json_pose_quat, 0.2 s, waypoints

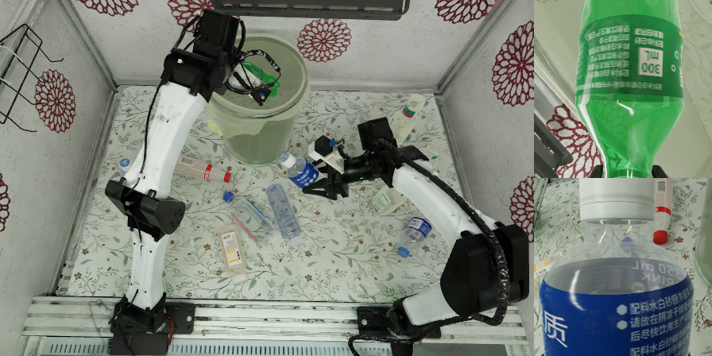R 311 -72 175, 1 86 -51, 97 -13 -20, 59. L 542 129 313, 76 -5 -64, -53 52 -67, 29. Camera -25 38 860, 44 -1 -90, 1 -100 2
{"right": {"position": [0.311, -0.072, 0.175], "rotation": [0.388, -0.683, -0.536, -0.311], "gripper": 0.059}, "left": {"position": [0.542, 0.129, 0.313], "rotation": [0.356, -0.433, 0.797, -0.227], "gripper": 0.029}}

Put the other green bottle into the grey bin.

{"right": {"position": [0.310, -0.072, 0.175], "gripper": 0.043}, "left": {"position": [0.565, 0.118, 0.287], "rotation": [0.400, -0.389, 0.812, -0.173], "gripper": 0.016}}
